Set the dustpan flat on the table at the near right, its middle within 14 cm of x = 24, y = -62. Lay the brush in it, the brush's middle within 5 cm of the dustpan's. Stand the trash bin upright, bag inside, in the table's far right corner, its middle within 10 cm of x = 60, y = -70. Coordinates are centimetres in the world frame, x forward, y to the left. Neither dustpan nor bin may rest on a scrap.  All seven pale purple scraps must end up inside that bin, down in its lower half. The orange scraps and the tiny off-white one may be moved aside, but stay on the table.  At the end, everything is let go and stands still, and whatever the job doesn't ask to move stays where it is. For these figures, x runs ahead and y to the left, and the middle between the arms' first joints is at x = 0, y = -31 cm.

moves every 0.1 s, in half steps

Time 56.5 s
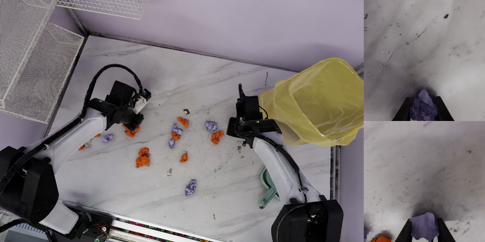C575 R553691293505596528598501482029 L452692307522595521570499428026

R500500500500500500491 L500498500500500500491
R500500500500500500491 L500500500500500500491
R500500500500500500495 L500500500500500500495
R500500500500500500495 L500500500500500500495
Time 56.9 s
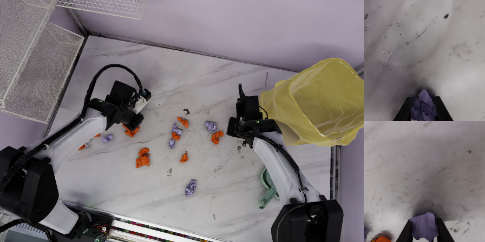C575 R553691293505596528598501482028 L452692307522595521570499428025

R499466494500500500495 L497466497500500500495
R500434490500500500506 L494434493500500500506
R497404488 L491404490
R496372491 L492374494
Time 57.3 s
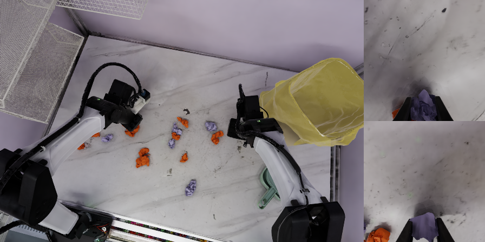C575 R553688291505597524598500481028 L451688305521596518570498429025

R496382501508500500500 L496390499506500499500
R496410501508500500500 L497424497
R495448495 L496462491
R494468493 L496476491
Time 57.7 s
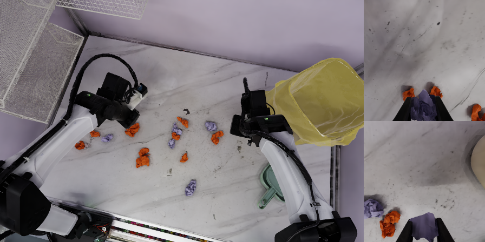C575 R553679291505597526598500481028 L451679305521596519570499429025

R496468499 L499474496
R494466501 L502474501
R495466505506498500500 L503474505506500499500
R496468509508498500500 L504480507506500499500
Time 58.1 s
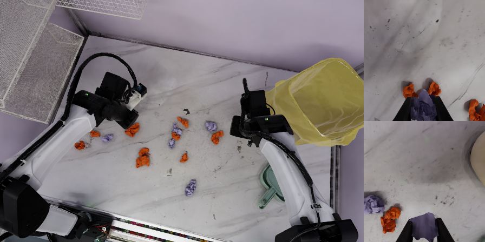C575 R552677291505597525598500481028 L450677305521596519570499429025

R498476509506500500500 L503488505
R499490504
hold
R502506500
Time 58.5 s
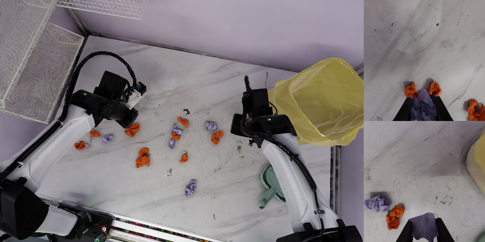C575 R552674291504596528598501481028 L450676305521596520570500429025

R502506500
R502506500
R502506500
R502506500
R500504500
R500504500
R500504500
R500506500
R502474500506500499500 L506502492500504498500
R502444501512502499500 L511502485500506498500
R504416501518502498500 L515502478500508498500
R503416503518502498500 L513502478500508498500
R503404505520502497500 L517504475500510498500
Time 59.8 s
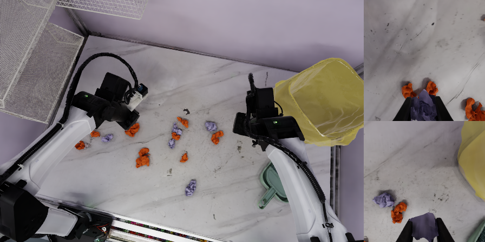C575 R552666292505594533598502481028 L452675304522595520569500427025

R503404503520502497500 L516504473500510498500
R504400499520502497500 L519506469500512498500
R503418497516502498500 L516504473500510498500
R503412497518502498500 L517504475500510498500
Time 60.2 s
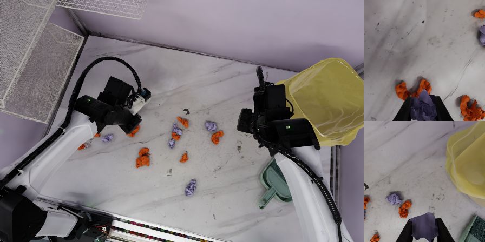C575 R553654292506591541598503480028 L454675301522596519566500425025

R503410497517504496500 L517504475500510498500
R503400497519504495500 L518506471500512498500
R504414499518504498500 L514506474500510498500
R507412496520504497500 L515504476500510498500
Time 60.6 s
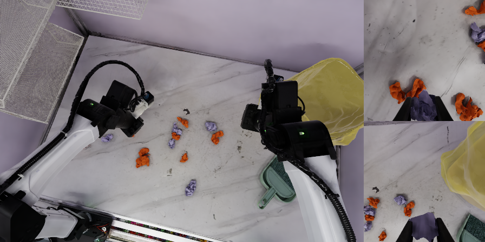C575 R553642292507587548598503479028 L456675298523596519564500423025

R511410495520504497500 L517504475500510498500
R514400497522504497500 L519504470500512498500
R512414499520504497500 L516506473500510498500
R528418497519504495500 L514506474500510498500
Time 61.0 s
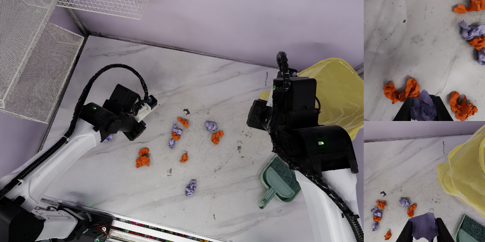C575 R553630292508583555598505479028 L459675295524595518561500420025

R546422495517504496500 L514506474500510498500
R559416496519504495500 L517506469500512498500
R553428497517504496500 L514506474500510498500
R561438495513502495500 L518506471500512498500
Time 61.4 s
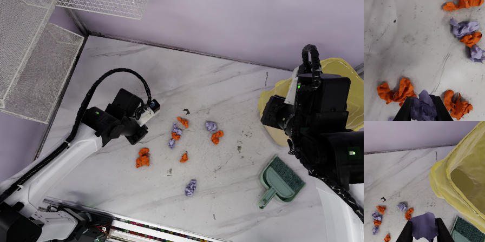C575 R560621292511579560597505476028 L461675292524595517558500418025

R565448494507500494500 L520506466500514498500
R583462496502500493500 L525506459498516499500
R595476499499500494500 L528506454498518499500
R591502502495498495500 L528506456498516499500
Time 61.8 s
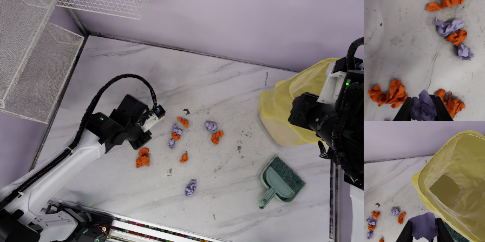C575 R573613290515577563596503472028 L465675288526595516552500415025

R588518505491496496500 L525508453498516499500
R584522508491494496500 L526508454498516499500
R585516510493494496500 L524508455498516499500
R584522514495494495500 L526506456498516499500
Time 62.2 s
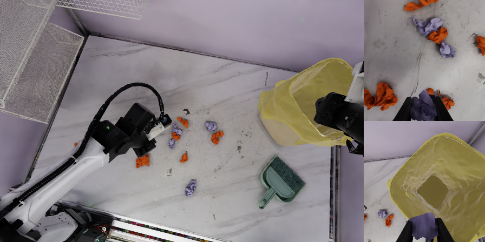C575 R588614290518579559595501470028 L470675282527595514545500411025

R581532519495494495500 L526508454498516499500
R567554531491492498500 L526508454498516499500
R556566544490492502500 L524508455498516499500
R540576552488492503500 L524508455498516499500
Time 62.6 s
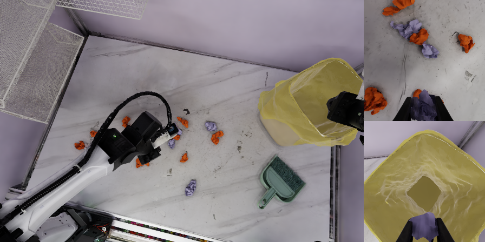C575 R598621293518582555596499471028 L474675276528595512538500408025

R528582555489494505500 L524508455498514499500
R521584550489494505500 L524508455498514499500
R518582549489496505500 L524508457498514499500
R516584541489496505500 L522508457498514499500
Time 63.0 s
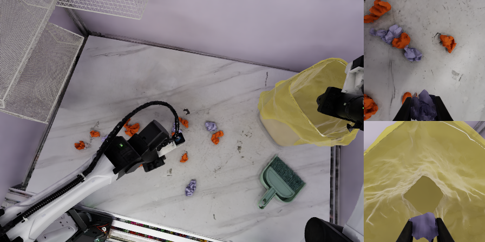C575 R601634300515586549596499472028 L479675270529595510531501405025

R514588533487496505500 L522510457498514499500
R507594513481496507500 L520516458498514499500
R505598503478496510500 L520522458498516499500
R502604493474498511500 L514534466498512499500
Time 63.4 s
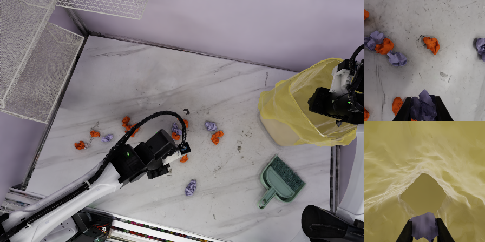C575 R602645303513590542596499472028 L483676265529595508523501403025

R498614484468498512500 L512542472498506499500
R498622484470498512500 L506548484
R498626484474498511500 L506552490
R501620489482498509500 L505558495
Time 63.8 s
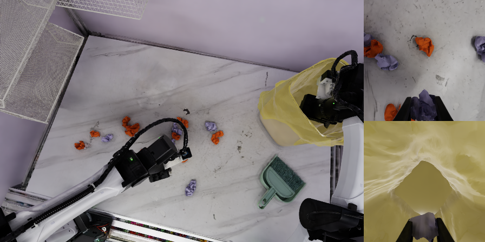C575 R601660300509595529596500472028 L484680263531595508521501402025

R504606501491498504500 L502562493
R506576509 L500556494
R508562515504498501500 L500550492
R508552517506498500500 L500542494
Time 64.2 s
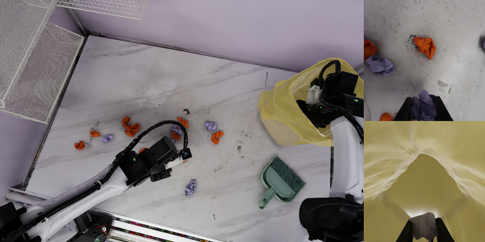C575 R601671300508596525596500472028 L484685263531595508521501402025

R507550513506498500500 L498542492
R507534511506498500500 L498540490495500503500
R507530511506498500500 L495538489495500503500
R504524509506498500500 L495536489493500504500
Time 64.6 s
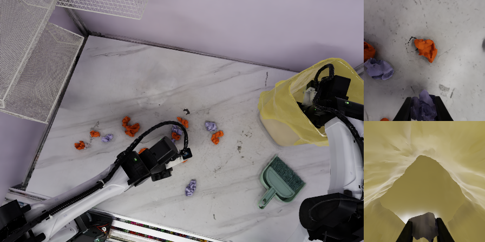C575 R601676301508596527596499472028 L485686263532594509521502402025

R503526505506498500500 L493538487493500504500
R503526503 L493538487493500504500
R503522503506498500500 L493538487493500504500
R504516507508498500500 L493538487493500506500
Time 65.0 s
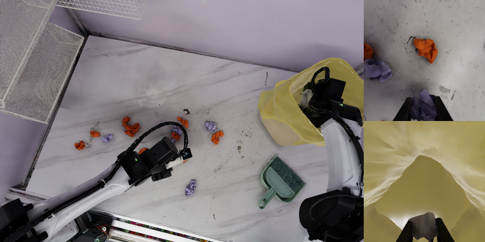C575 R602681301509596528596499472028 L485687263532594509521502402025

R503512505506498500500 L493536487493500506500
R503502503506498500500 L493534487493500504500
R503496503 L493532487493500504500
L492530485493500504500
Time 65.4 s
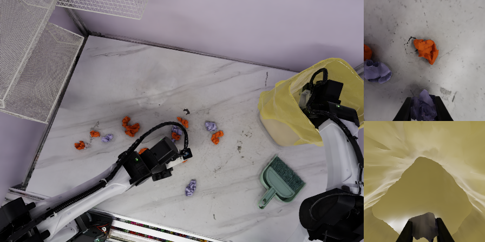C575 R602682302509595529596499472028 L485688264532594509522502402025

R501496498 L490530486493500506500
R501496498502498501515 L490530486493500506522
R501494498502498501515 L493526487493502504522
R504488501502498501510 L496514491496502501514
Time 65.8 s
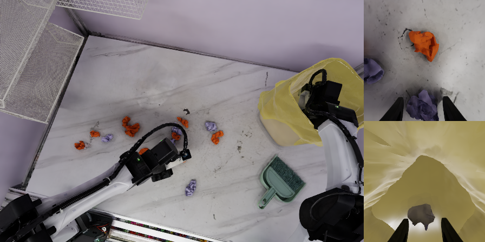C575 R601683302508595529596500473042 L484691262530595507522500402046

R504490501 L501504496
R504492499
R502494500
R500494500
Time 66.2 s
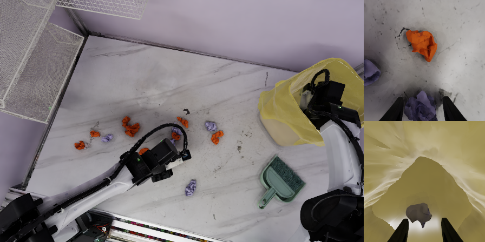C575 R602682302508595530596501473042 L484692262530595506521499402046

hold
hold
hold
R497466495496502501500 L498474499
R495430489492502502500 L493450498
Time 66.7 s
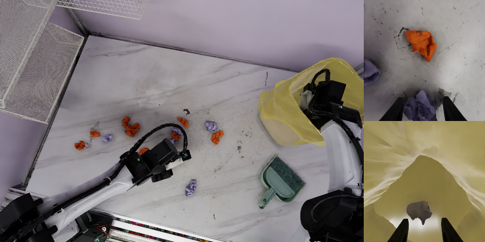C575 R602679301507595530596501474042 L483692262530595505521499402046

R496394491494502500500 L489426499
R495386487 L492404502
R493396481500502498500 L487398507503498497500
R494406483503502497500 L478406503
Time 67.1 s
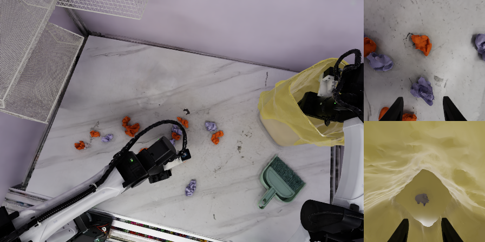C575 R602656303509593536596501473042 L483681262531595506521500402046

R495424487509502496500 L469424501502494500500
R500414498517502492500 L466436504503488497500
R501408506524502490500 L467442506507486496500
R502430510520502491500 L475456508505488497500
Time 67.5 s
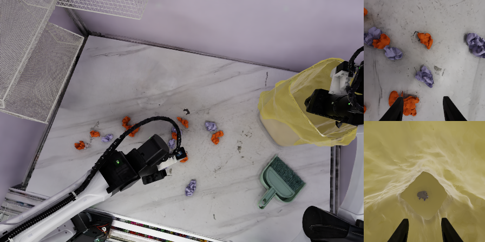C575 R602644302512589543596500473042 L480672262533594509524501403046

R500432498517502492500 L472460511507484496500
R498430490515502492500 L468460514508482498500
R495422481515502492500 L463454515509480496500
R496436483513502493500 L468462514508484498500
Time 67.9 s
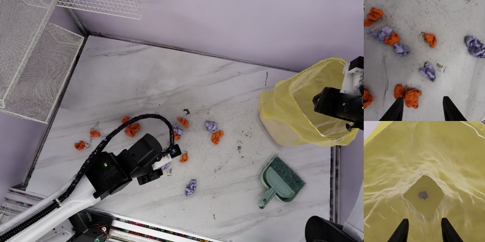C575 R601633299514586550596500474042 L477667263535593513529502404046

R490434478513502493500 L467466514508482498500
R485438473511502493500 L464468513508482498500
R479442466509502494500 L458460514510480498500
R484462475505502497500 L464464513510482498500
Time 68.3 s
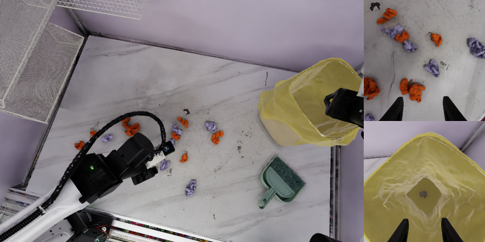C575 R599620294516581557596499474042 L473662264537591518535504407046

R467472481505500497500 L461460516510480498500
R444480489503496497500 L457458517510478498500
R446492497 L459462516510478498500
R436494508504496499500 L455452517511476495500
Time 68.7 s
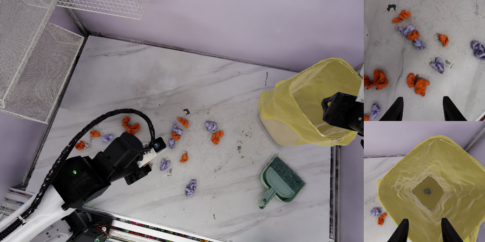C575 R591614290515579559597499477042 L469657265538589524542506410046

R432504509502496500500 L453446518513474493500
R421512513502496500505 L446440522513472493500
R413510522504494501505 L444434522515470492500
R415512523506496500505 L446432524515470492500
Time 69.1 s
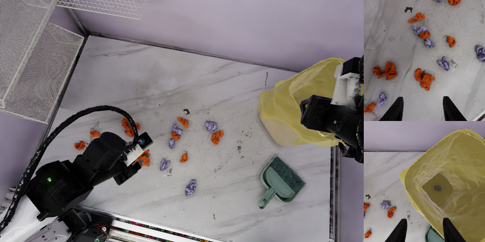C575 R577615289510580559599499484047 L462651267538587531552508415046

R419514524508496500500 L449426525516470490500
R423524523508496498500 L449420527518470489500
R422528526510496500500 L447420526518470489500
R426538527506496499500 L447420526518470489500
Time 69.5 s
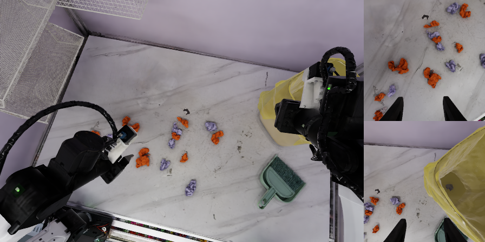C575 R563619289506580559600499490048 L455642269538583541563509423046

R431544529502496500500 L446422524518470489500
R437552530496496499506 L446422524518470489500
R443566527491496498505 L446422524518470489500
R447586526487496499505 L446422524518470489500
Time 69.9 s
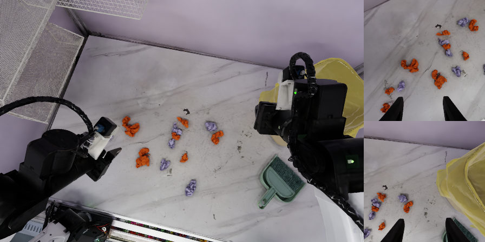C575 R553623289502581559600500496053 L448633272537578551573510432046

R451608527481496499500 L446422522518470489500
R453618528481494499500 L445420520518470489500
R454618530481494499500 L445420520520470489500
R453616526481492499500 L445420520520470489500
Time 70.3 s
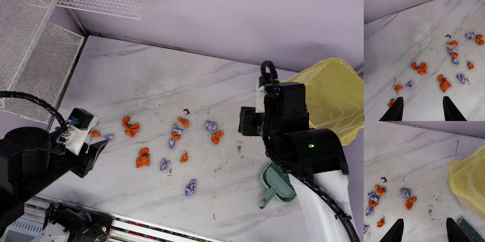C575 R547636290501586551600499501055 L441624275533573559581510442046

R450612525483492498500 L445420518520470489500
R450616523481492499505 L445420518520470489500
R447618519482490500505 L445418518520470489500
R447620517482490500500 L444418516520470489500
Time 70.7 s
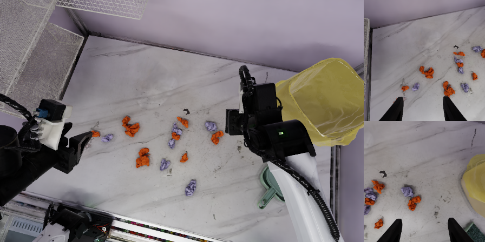C575 R541648292499590544600499506059 L433616277529568568588508454046

R448622513480490501500 L444418516520470489500
R450616513482490500500 L448424515518472491500
R453608512484492500500 L454432513517474492500
R461598508483492498500 L462442512513478493500
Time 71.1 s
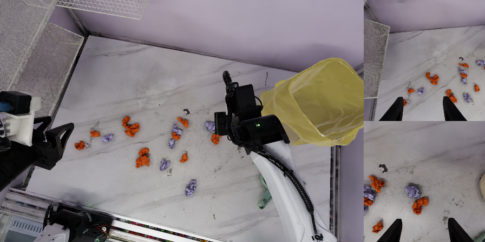C575 R535660293496593537599500511059 L427607279524562575593507465046

R470576505487494499500 L469458510509482496500
R474570504487496499505 L473464509509484496500
R477564506489496499505 L475464508509486496500
R474566504489496499500 L473460509512486497500
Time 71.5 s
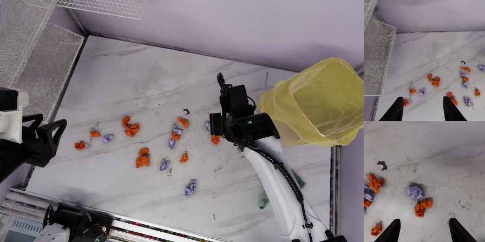C575 R533665293495594534599501513064 L424604279521561577595505470046

R474566504489496499500 L477458508512488497500
R474560504491496498500 L479462507512488497500
R476556504491496498500 L479464507512488497500
R478558503491496498500 L479464507509488496500
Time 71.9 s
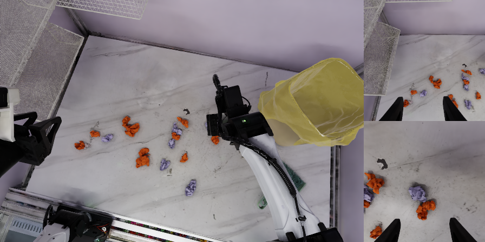C575 R531668293495595532599501514064 L422602280519559578596505473046

R478558503491496498500 L479462507512488497500
R483554504491496498500 L483464506512490497500
R484548504491496498500 L487472505510492498500
R486544503493498498500 L487472505510492498500
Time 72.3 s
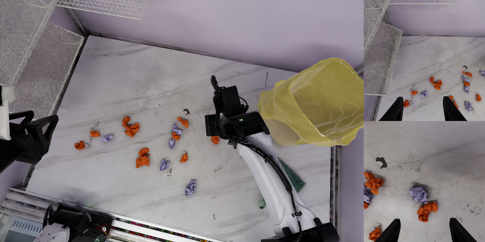C575 R530670293494595530599501515064 L421601280518559579597504475046

R486540503493498498500 L489472505510492498500
R486538503495498497500 L489472505510494500500
R486538503495498497500 L489472505510494500500
R488532503 L489476505508494500500
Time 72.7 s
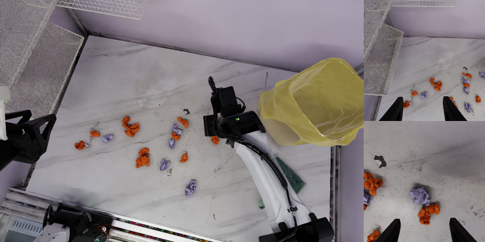C575 R529674293495596528599501516064 L421600280518557580597504476046

R495518503 L493482504506496500500
R499504504 L495488503
R501496504 L497494503
R501496504 L499496502
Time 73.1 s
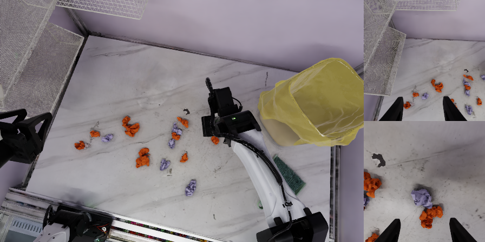C575 R528676293495596528599501516064 L420598280516556581597505477046

R502496501 L500498502
L500498502
hold
hold
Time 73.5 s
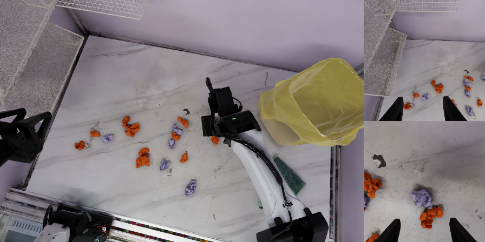C575 R528675294495596528599501516064 L420598280516555582597505478046

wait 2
R498528500498484500500
R493556504498470500500
R493572504498470500500
R493588498494478501500
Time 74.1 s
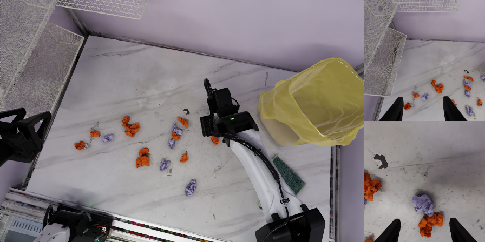C575 R527680295493595529597500525064 L420598280516555582597505478046

R495586495494486501500
R494578500497490503500
R496554499499494502500
R497538497499494502500
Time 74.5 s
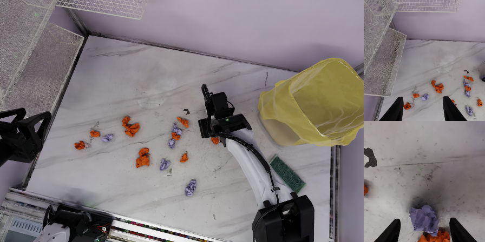C575 R526688296492596528596500528064 L420598280516555582597505478046

R498526492497496503500
R500522490494496501500
R501524485494496501495
R501524485494496501495
